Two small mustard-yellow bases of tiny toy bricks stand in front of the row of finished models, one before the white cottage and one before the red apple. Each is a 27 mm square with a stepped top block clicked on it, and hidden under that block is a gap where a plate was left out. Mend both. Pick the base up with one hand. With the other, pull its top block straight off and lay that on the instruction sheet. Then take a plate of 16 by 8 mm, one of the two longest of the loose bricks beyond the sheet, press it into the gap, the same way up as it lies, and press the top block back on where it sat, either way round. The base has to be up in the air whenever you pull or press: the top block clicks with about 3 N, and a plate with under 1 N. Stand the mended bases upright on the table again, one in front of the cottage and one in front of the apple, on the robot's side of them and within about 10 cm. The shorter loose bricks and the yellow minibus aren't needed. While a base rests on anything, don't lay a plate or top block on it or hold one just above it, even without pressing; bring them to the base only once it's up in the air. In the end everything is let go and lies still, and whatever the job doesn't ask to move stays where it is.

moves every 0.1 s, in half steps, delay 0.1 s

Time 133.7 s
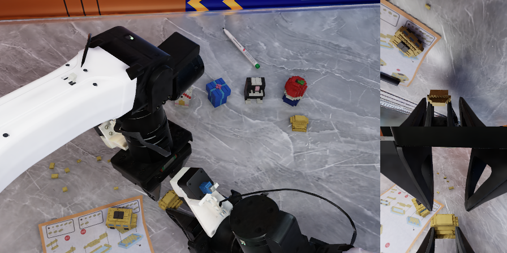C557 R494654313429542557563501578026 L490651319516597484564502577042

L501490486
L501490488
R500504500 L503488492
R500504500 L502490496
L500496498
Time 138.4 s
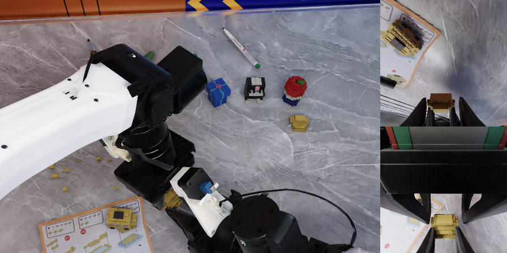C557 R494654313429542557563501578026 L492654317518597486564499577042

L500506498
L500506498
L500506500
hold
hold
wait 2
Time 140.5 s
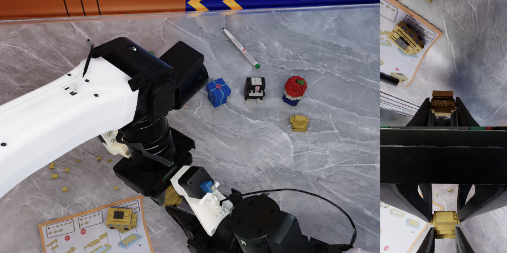C557 R494654314430541558564500577026 L492651318517598486564500577034

L493486493
L493490491
L495492492
L495492492
L495494492
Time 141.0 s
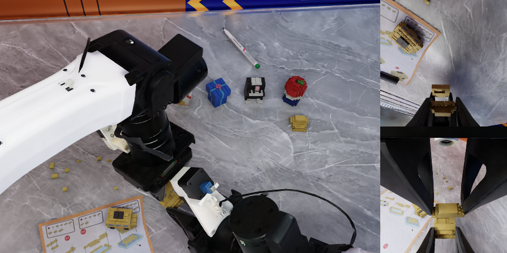C557 R494654314430542558564500577026 L491649318517598487564499577034

L497494492
L497494494
L497494494
L498494496
L498494498
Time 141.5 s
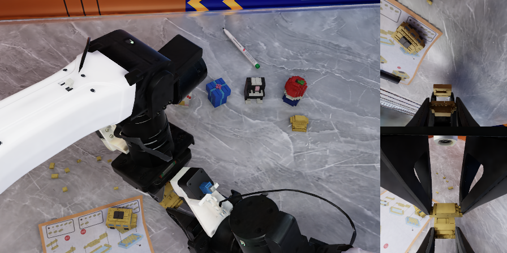C557 R494655313430542557563500577026 L491649318516598486564500577034

L500494498
L500494498
L500496498
hold
hold
hold
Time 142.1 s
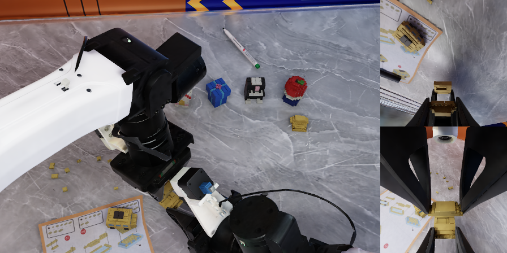C557 R494655313430542557563500577026 L491648318517598486564499577034

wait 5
L490500501
L482498502
L458500494
L437500483
L426506472
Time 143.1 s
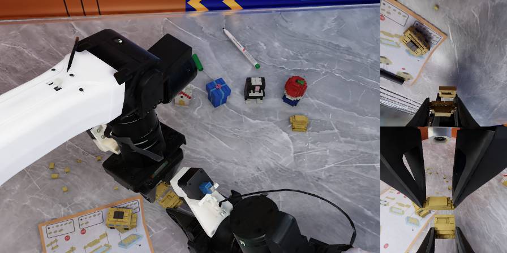C557 R494655313430542557563500577026 L487649317516597485563501577034

L428512470
L438518473504504496490
L442532475502504496490
L444540479502504498490
L445544481504504498490
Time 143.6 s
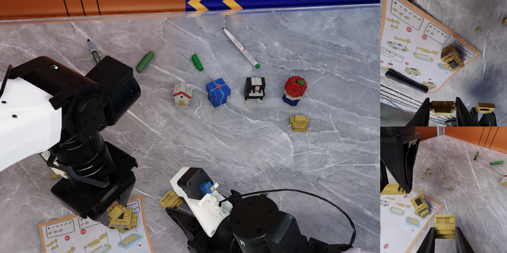C557 R494654313430542557563500577026 L471653308516597484562503578034

L447548485504506496490
L449552490506506497490
L452552494506506497490
L472536500506506499490
L482532504506506499490
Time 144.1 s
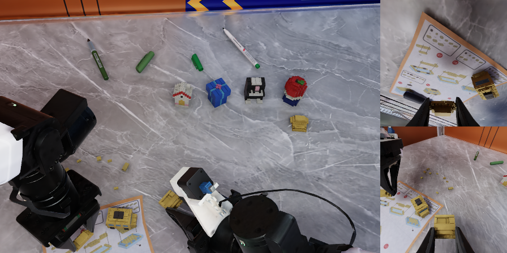C557 R494654313430542557563500577026 L458662302517597482562504578034

L485532507506506499490
L480536502504504500490
L480532502
L486526505
L491522507
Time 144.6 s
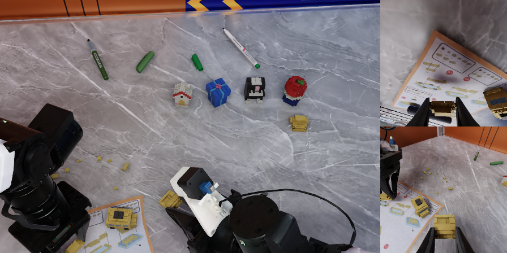C557 R494654314430542557563500577026 L455668301518597483563502578034

L493522507
L495522508
L494526505
L496522504
L496522504
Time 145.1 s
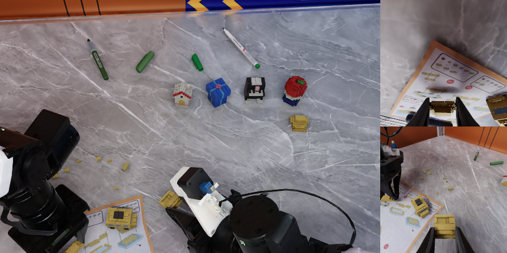C557 R494654314430542557563500577026 L454671301519597485564500577034

L496520504
L496518502
L494516499
L494516499
L494514499
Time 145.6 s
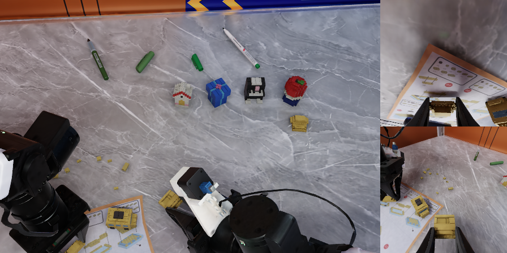C557 R494654314430542557563500577026 L454672302519597486564499577034

L494514499
L496512500
L498506500
hold
hold
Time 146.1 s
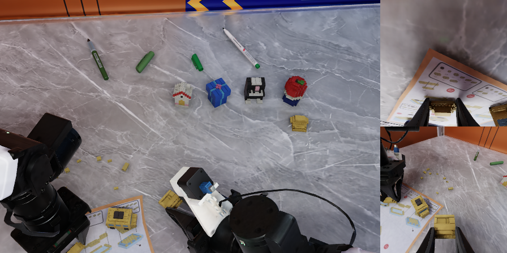C557 R494654314430542557563500577026 L454673302518597484564501577034

hold
L498500500500500500505
hold
L500500500500500500514
L500500500500500500508
L500492500500500500509
L502486502
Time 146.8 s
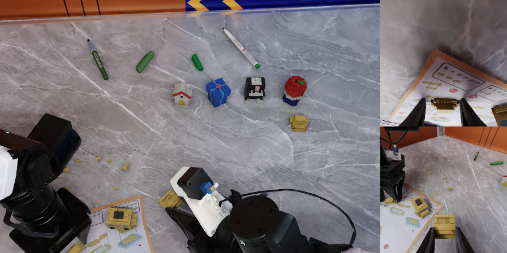C557 R494654314430542557563500577026 L453673301517597483564502577044

L502464504
L501442506
L508422519502496498500
L515412531504494498500
L526430548500486500493
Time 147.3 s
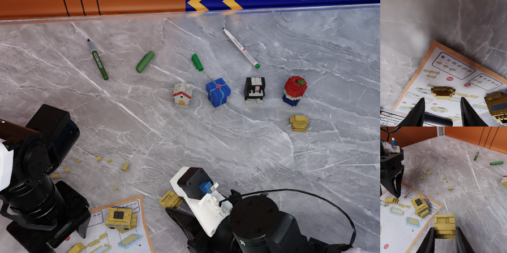C557 R494654314430542557563500577026 L454668303517597484564501577046

L533450559496480502493
L532472551494480501500
L533484555492476501493
L539484560494476501493
L546484570494474501500
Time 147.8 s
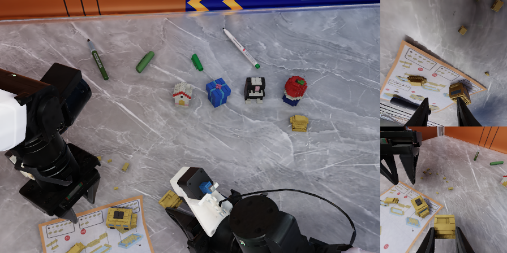C557 R494654314430542557563500577026 L459661316518597485556502583035

L550490573496474500494
L548496570494474499494
L545498562494476499500
L542504552496480500500
L535508537496484500500
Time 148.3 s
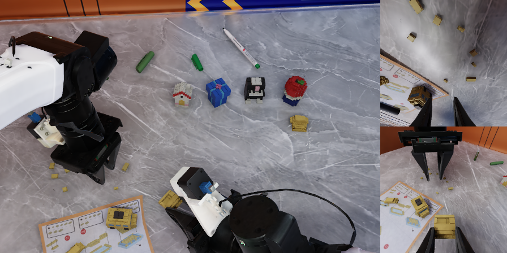C557 R494654314430542557563500577026 L466663332518597487545504589028

L532510527496488500500
L528508527496490498500
L526504522498492498500
L525498516498494498500
L523496514500494496500
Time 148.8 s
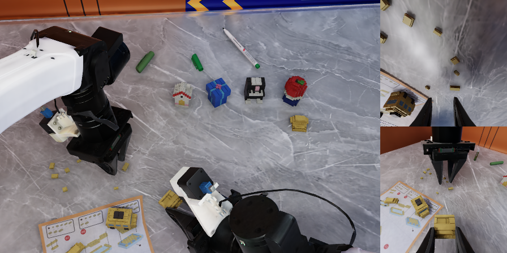C557 R494654314430542557563500577026 L469667337517597485540507592028

L523498512
L523500512
L523502516
L525502516
L523496512
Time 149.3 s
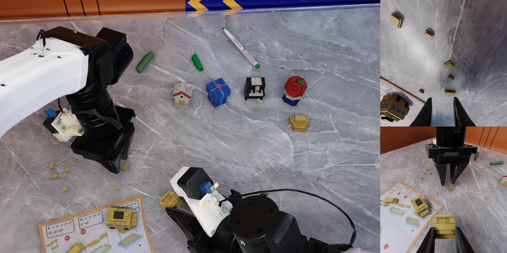C557 R494654314430542557563500577026 L469669339517597485539507592028

L521492510
L521488508
L521488508
L520490506
L520490506
L518492504
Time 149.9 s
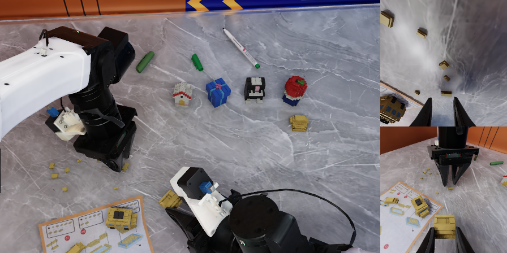C557 R494654314430542557563500577026 L470670340518597486538506592028

L510494501
L504498498
hold
hold
hold
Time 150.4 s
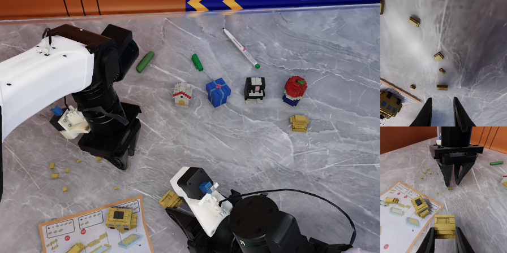C557 R494654314430542557563500577026 L472669340519597486538505593028

L498506498
L498514498500502500500
L498514498
L498520498502504500500
L498524496
L497528492
L497526492
L497526492
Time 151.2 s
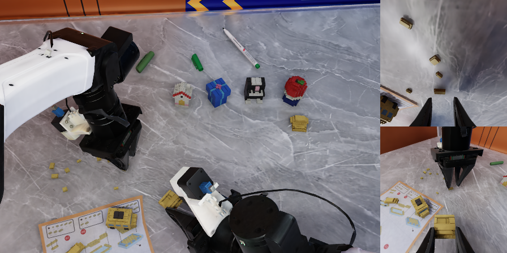C557 R494654314430542557563500577026 L473671341520597488538504593028

L497526492
L497522492
L497518490
L497514492
L497514490
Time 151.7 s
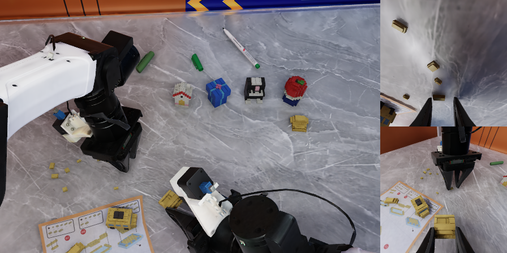C557 R494654314430542557563500577026 L473672341520597488538504593028

L495512490
L495512490
L497510492
L498504498
L498504496
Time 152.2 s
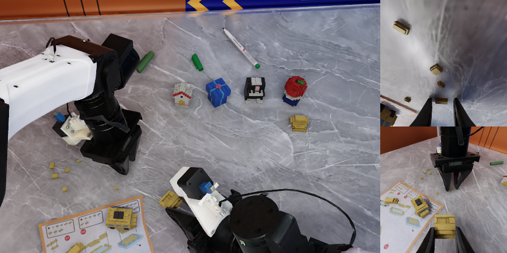C557 R494654314430542557563500577026 L472673340520597487538505592028

L498504498
L498504498
L498504496
L498504496
L498504496
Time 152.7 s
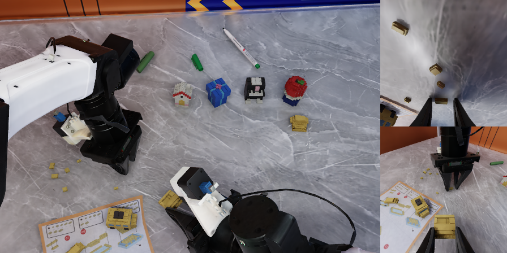C557 R494654314430542557563500577026 L472673340520597487539504592028

L498504496
L498504496
L498504496
L498504496500502502489
L498502498500502502489
L498502496498502502490
L497502490
L495502490
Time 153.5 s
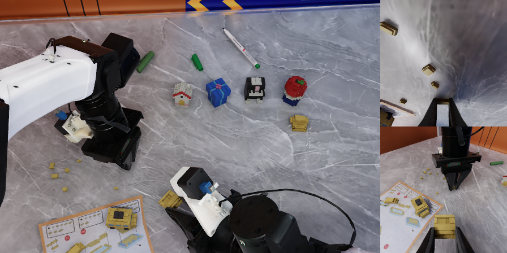C557 R494654314430542557563500577026 L473674341521597489540502592015

L495502492
L495502492
L495500492
L497502492496498502495
L498502498498498502495
L498502502
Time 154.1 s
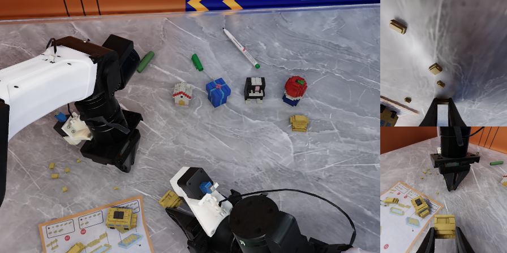C557 R494654314430542557563500577026 L473674340520597487540504592014

L498502502500498500506
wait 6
L500496502
L500492502
L500488502
L500484502
L500484502
L502484504
L503484510
L505484514506500497500
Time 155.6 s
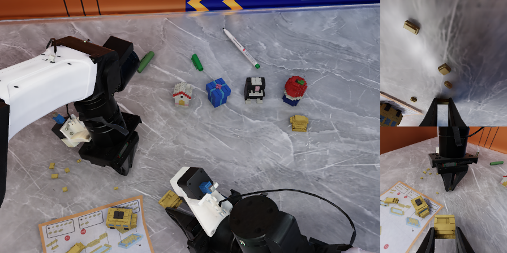C557 R494654314430542557563500577026 L472673338519597484540507591014

L507484515506500497500
L507484515506500497500
L507484515506500497500
L507484515506500497500
L507486517506500497500
L507486515506500497500
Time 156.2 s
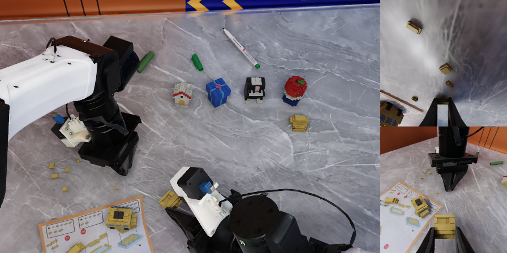C557 R494654314430542557563500577026 L472673338518597484540507591014

L505490510
L504494504
L502496504
L502496504
L502496504
L502496504
L502496504
L502496502
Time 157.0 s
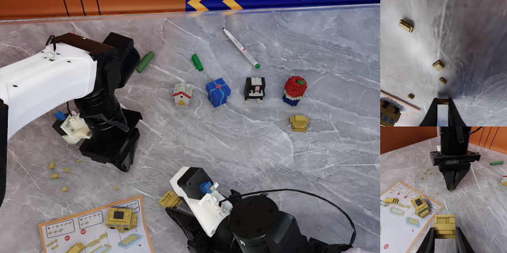C557 R494654314430542557563500577026 L472672340519597486540506592014

L500496502
L500496502
L500496500
L500496500
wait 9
L500492498
L500484498
L505460492500504500500
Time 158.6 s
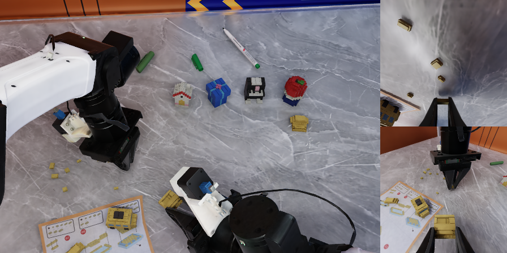C557 R494654314430542557563500577026 L472672340519597487540504592014

L509438487500506498500
L519420471500514498500
L526412454498522496500
L536420435496528496500
L541430421494532495500
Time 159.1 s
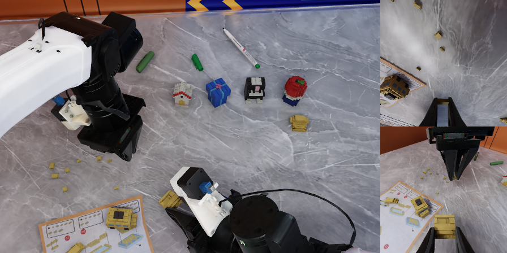C557 R494654314430542557563500577026 L475659338520597489545501589014

L545450418492530495500
L545466424492526495500
L540480435492522495500
L533494447492514497500
L526504456492510499500
